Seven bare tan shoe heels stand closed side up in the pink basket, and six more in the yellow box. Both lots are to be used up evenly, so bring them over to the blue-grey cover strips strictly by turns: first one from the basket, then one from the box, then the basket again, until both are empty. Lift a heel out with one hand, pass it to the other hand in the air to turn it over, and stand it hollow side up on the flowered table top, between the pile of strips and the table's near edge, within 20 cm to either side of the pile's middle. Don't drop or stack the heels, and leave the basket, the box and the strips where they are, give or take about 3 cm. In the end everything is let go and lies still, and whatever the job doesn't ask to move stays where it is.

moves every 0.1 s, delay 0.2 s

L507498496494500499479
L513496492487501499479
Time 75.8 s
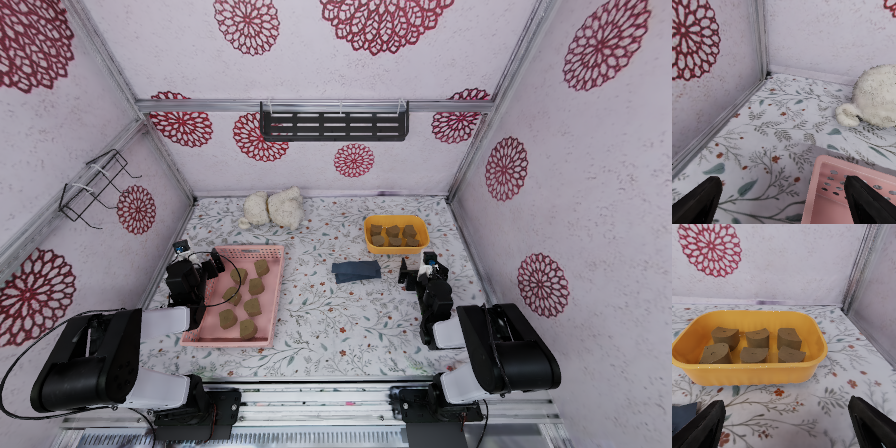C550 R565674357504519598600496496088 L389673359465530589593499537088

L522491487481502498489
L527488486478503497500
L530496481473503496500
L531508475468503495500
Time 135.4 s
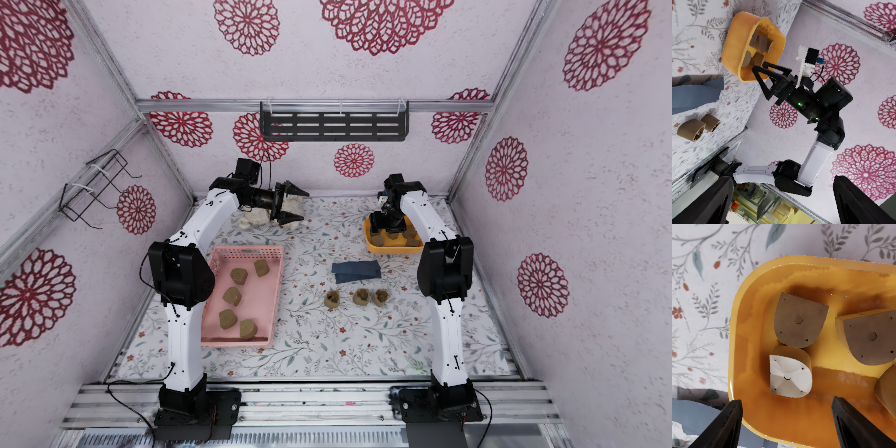C550 R539681388482597519598515514064 L476640382595530503526415545071

R506514500498503497500
R505512500498502497500
R505512500498502496500
R505511499498502497500
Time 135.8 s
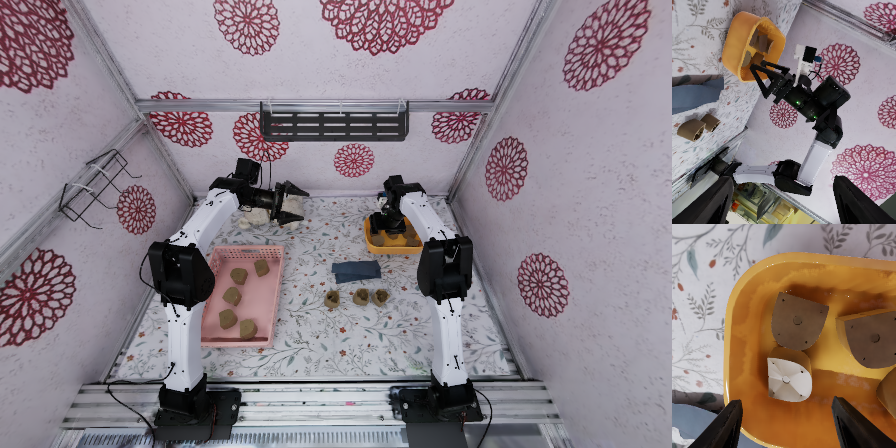C550 R539682389483597519598515513064 L476640382595530503526415545071

R504509499498502498500
R502505499
hold
hold
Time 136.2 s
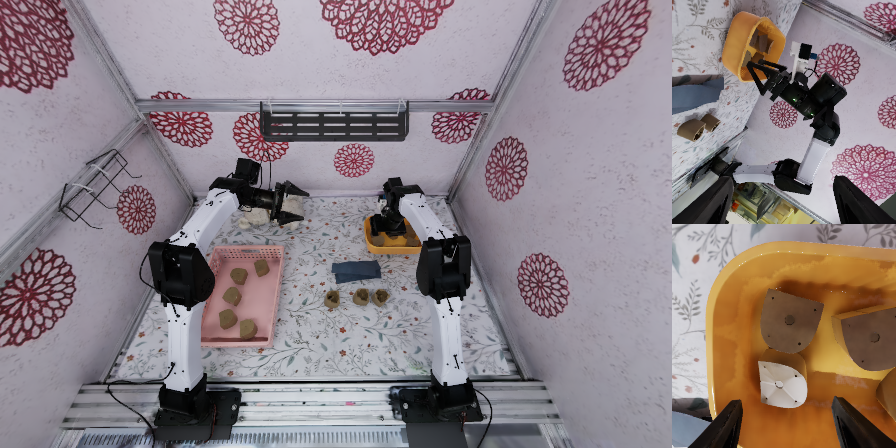C550 R541685388485597518599513511064 L476640382595530503526415545071

hold
hold
R498503501502499500500
R497507501503499500500
R496518500502499500500
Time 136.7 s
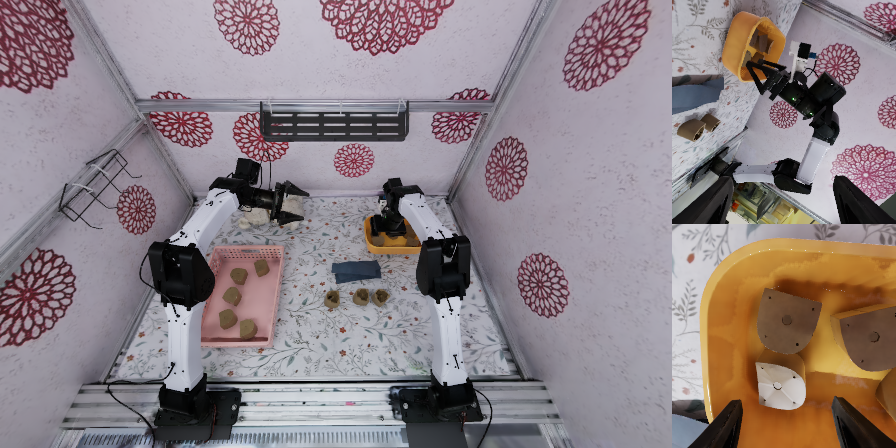C550 R541685389486597518599512511064 L476640382595530503526415545071

R495521502501499500500
R494518505502499500495
R494519505502499501495
R495520501500499500491
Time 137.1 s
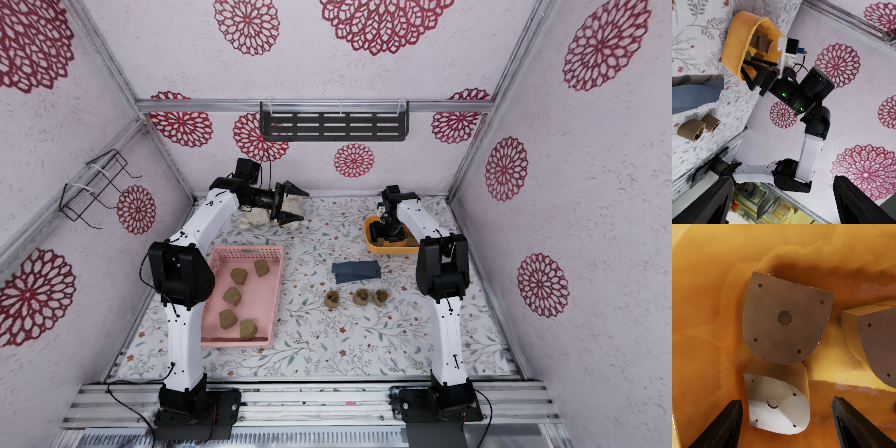C550 R540693388486598517599512511062 L476640382595530503526415545071

R496518499499500500493
R496510499500500500473
R496506498499499500476
R500499497500500500485
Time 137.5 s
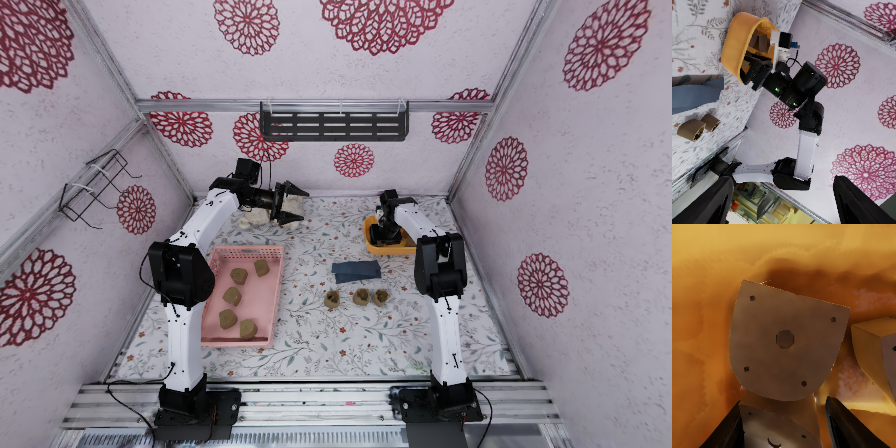C550 R540698388486598517599512511045 L476640382595530503526415545071

R504494496500501501485
R505479498502501501485
R504465500505500501490
R503463500505500501490
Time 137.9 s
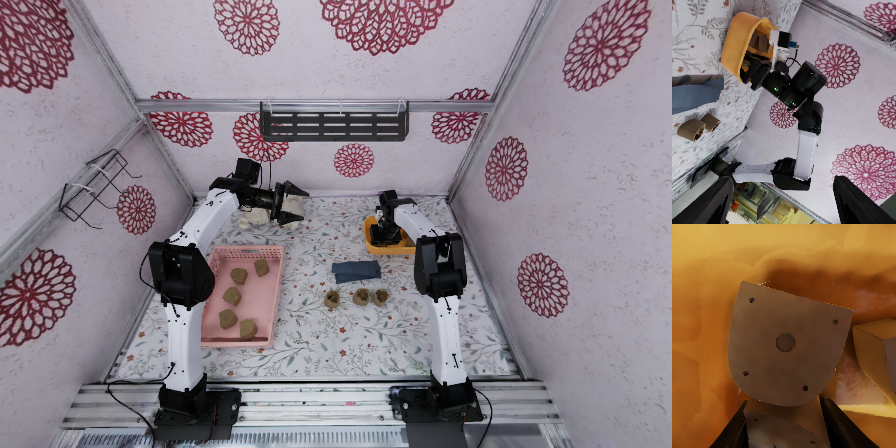C550 R540698388487598517599512511045 L476640382595530503526415545071

R503450502508500503490
R502440504510499504490
R500436503514498510490
R496436501516495516490
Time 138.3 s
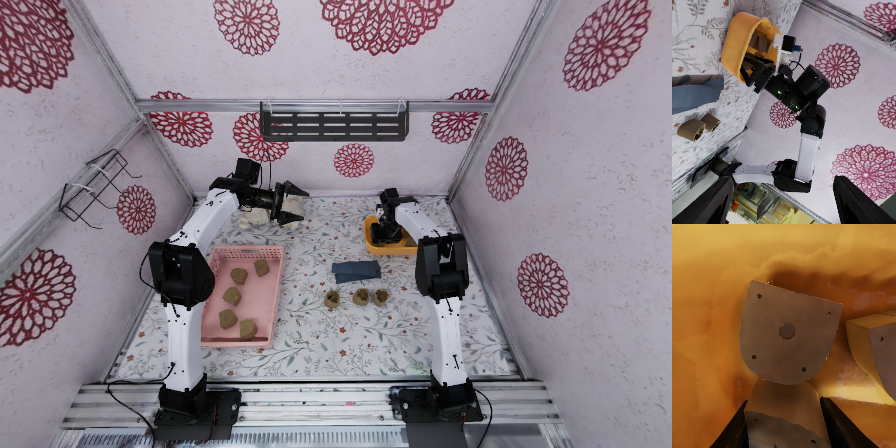C550 R540692388486597519599512511045 L476640382595530503526415545071

R492436498519493520490
R489437499522491521490
R483437500524490522490
R478435502526490522490
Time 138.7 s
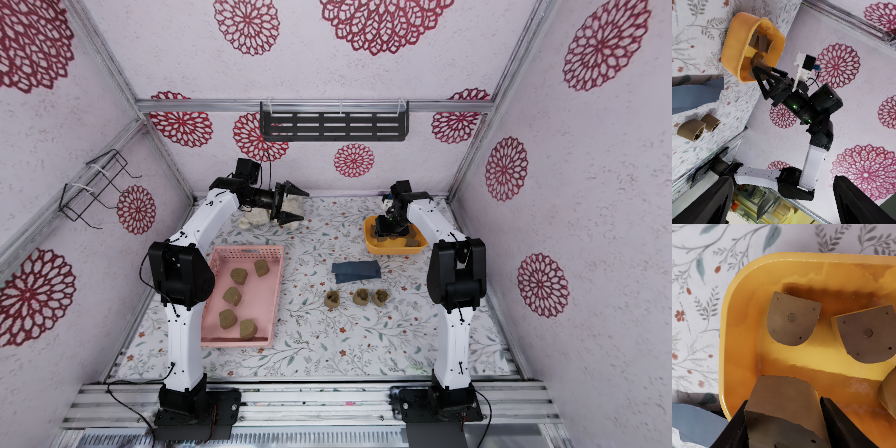C550 R541679386473591530596524515045 L476640382595530503526415545071

R471435501527489522490
R466436500527489521490
R472447501522491517490
R471448500521492517490
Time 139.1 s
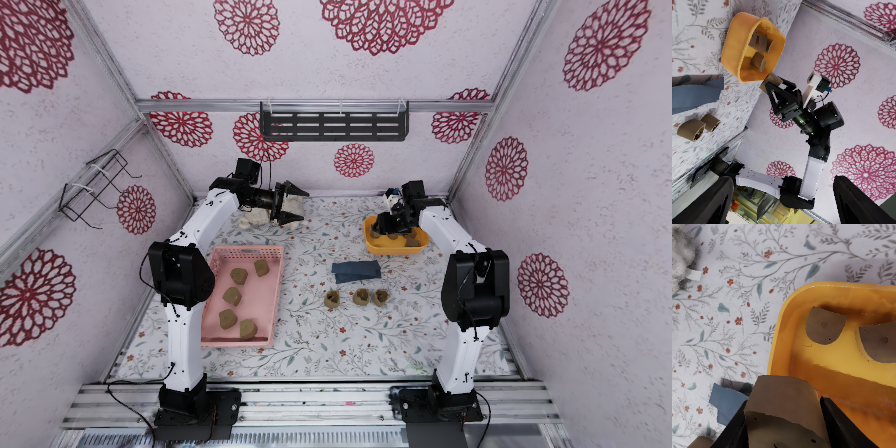C550 R535667384454578542589538526045 L476640382595530503526415545071

R470448498522492518490
R465447492523491520490
R460443491525490522490
R458441492527491523490
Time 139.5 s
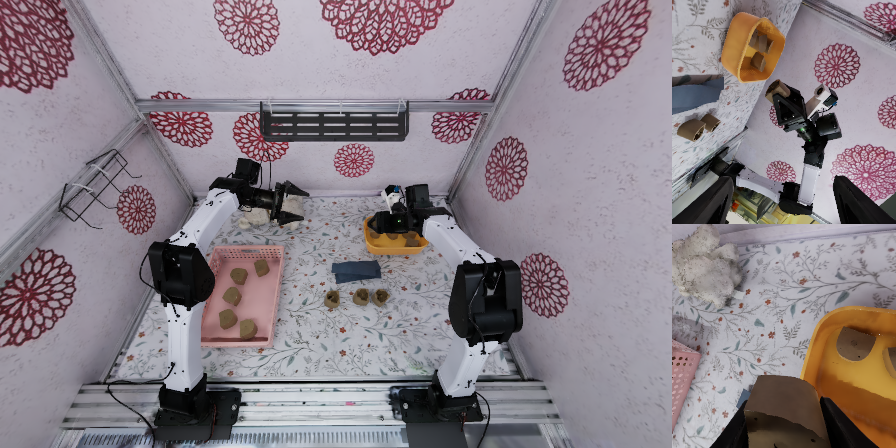C550 R529661382442565549582546535045 L476640382595530503526415545071

R458441493528491523490
R458442493528492523490
R458441494529492523490
R458446495529493523490
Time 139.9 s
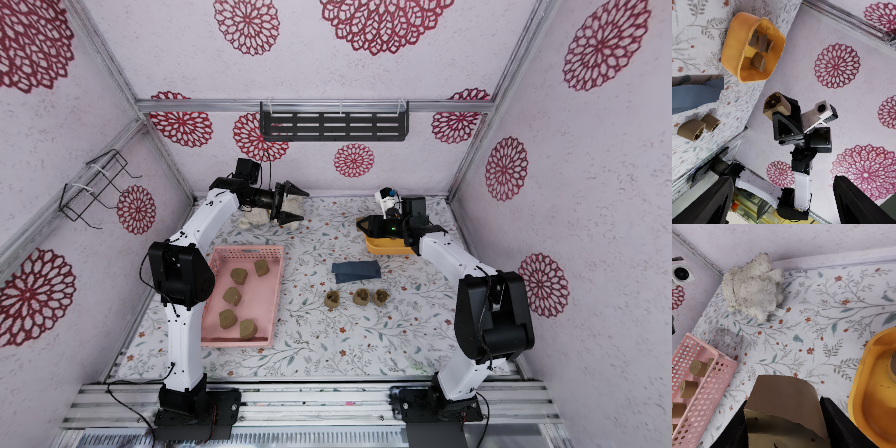C550 R518655378429545554570555546045 L476640382595530503526415545071

R459451496528494523490
R460451495528494523490 L504500496
R461455495527494523490 L507499493502501501500
R474461496522496517490 L507498494
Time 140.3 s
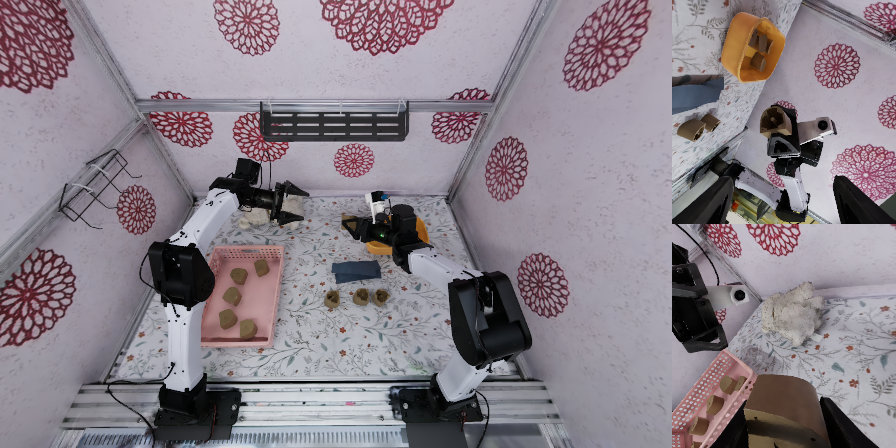C550 R505649376420519556556558560045 L476641382595530502526415546071

R478460497521496516490 L507493497503500500500
R481458498520497515490 L505493498503500500500
R481462499518498514490 L504494499
R481466499516498513490 L504495500
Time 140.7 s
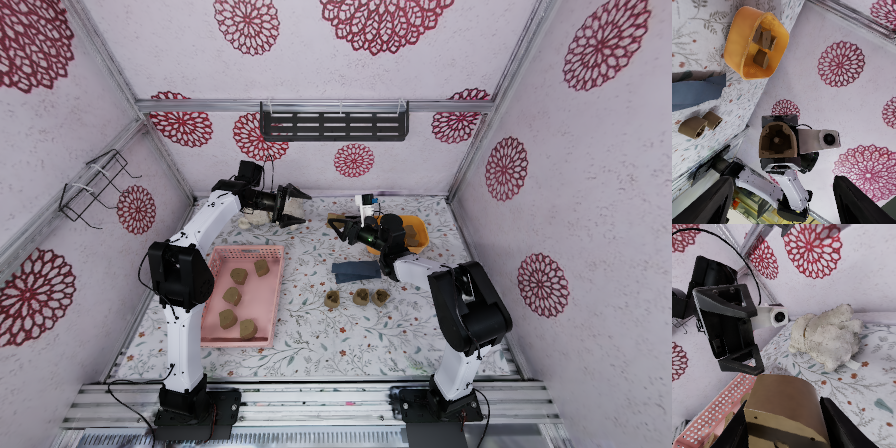C550 R496645375415500553544557570045 L478641380595531501527415546071

R488465499515499510490 L503496500
R492467500514500509490 L503496500
R494473500512500508490 L502496501
R492478501510499507490 L502496501
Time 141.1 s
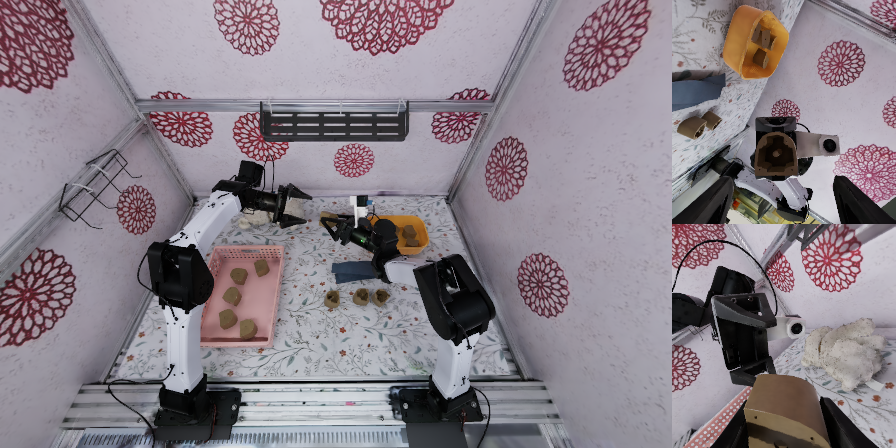C550 R491643375415490551538555574045 L478641379595531501527415546071

R491482500509499506490 L502496502501499499500
R492482500509499506490 L502496501
R492481499509499506490 L501497502
R494481500508500506490 L501497502
